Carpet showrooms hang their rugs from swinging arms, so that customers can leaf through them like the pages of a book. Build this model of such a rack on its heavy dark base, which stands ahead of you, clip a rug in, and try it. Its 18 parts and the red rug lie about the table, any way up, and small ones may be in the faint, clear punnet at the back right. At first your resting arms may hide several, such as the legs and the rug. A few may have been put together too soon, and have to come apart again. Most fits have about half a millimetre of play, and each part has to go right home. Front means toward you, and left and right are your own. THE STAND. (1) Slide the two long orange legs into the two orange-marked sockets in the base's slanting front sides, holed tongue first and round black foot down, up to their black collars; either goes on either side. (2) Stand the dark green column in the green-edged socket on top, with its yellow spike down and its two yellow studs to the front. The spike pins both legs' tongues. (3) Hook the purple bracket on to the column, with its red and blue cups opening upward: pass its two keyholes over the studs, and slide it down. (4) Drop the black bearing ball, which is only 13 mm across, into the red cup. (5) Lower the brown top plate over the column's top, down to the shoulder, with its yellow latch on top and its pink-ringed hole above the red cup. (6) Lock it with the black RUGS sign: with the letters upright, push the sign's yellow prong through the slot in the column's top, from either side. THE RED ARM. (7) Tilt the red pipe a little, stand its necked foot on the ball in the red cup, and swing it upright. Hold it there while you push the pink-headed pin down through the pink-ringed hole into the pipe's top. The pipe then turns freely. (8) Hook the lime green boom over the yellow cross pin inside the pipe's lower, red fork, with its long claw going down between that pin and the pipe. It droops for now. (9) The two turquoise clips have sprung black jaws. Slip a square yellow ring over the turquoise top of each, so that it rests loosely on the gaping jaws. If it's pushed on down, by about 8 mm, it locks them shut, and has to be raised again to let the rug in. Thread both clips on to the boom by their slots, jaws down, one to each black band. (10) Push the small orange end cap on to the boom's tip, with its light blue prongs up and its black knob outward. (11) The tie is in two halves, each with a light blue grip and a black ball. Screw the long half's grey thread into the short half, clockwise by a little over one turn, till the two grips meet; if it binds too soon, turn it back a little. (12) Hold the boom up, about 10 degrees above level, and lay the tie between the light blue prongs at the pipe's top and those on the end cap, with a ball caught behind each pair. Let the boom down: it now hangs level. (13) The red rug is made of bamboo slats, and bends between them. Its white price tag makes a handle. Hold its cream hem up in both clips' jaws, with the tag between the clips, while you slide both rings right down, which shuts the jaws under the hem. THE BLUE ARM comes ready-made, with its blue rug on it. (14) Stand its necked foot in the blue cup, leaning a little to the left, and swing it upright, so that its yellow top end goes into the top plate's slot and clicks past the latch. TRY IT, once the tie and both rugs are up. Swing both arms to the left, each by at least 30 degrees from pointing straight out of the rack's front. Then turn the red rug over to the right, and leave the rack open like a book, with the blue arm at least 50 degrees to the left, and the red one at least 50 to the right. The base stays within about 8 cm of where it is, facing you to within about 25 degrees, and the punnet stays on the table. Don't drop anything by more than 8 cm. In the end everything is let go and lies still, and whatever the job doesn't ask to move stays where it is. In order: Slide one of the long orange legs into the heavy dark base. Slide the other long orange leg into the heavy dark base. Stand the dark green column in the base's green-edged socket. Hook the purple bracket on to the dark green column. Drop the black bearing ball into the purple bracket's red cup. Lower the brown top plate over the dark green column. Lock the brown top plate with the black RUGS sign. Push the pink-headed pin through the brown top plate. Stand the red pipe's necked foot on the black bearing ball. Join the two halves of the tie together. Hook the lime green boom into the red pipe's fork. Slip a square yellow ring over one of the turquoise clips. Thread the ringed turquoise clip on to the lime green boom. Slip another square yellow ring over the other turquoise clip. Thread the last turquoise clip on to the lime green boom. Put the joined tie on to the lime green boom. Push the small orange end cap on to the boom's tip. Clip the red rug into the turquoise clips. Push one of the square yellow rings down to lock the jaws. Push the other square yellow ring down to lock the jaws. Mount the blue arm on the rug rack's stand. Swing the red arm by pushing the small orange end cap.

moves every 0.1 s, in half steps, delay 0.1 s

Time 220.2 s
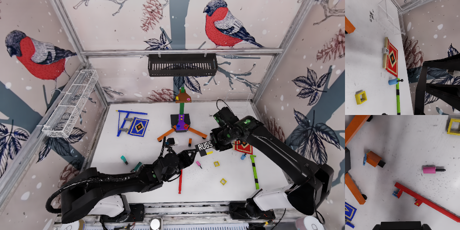C549 R546669347475593526530533410033 L524669338572525565543411486015

R445488458487480525490 L522462505505506489492
R446488460487480525490 L520470505504506491500
R446488460487480525490 L520470505504506491500
R446488460487480525490 L520470505504506491500
R446488460487480525490 L519470506504506491500
R446488458487480525490 L520470505504506491500
R446488460487480525490 L520470505504506491500
R446488460487480525490 L520468505504506491500
R446488460487480525490 L520468505504506491523
R446488460487480525490 L518470504504506491523
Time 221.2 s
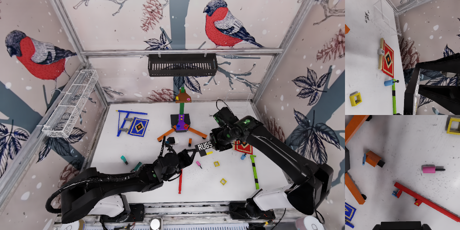C549 R546670347475593525530533410033 L524668338572524565542410486003

R446488460487480525490 L520466505505506489517
R444488459487480525490 L524450504510508483500
R444488459487480525490 L510448492510508483500
R444488459487480525490 L496444479510508483500
R444488459487480525490 L497446481510508483500
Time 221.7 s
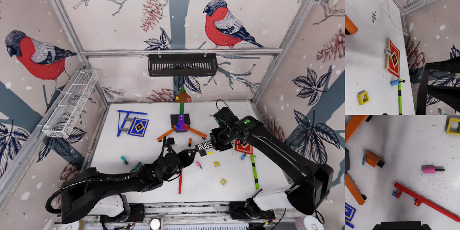C549 R546670347474593525530532410033 L523669338571526565545411487022

R451488463488480521490 L493448477507506484500
R464488473492486518490 L494462475505506489500
R490492493499494508490 L486478474502504495500
R506494507 L486492483
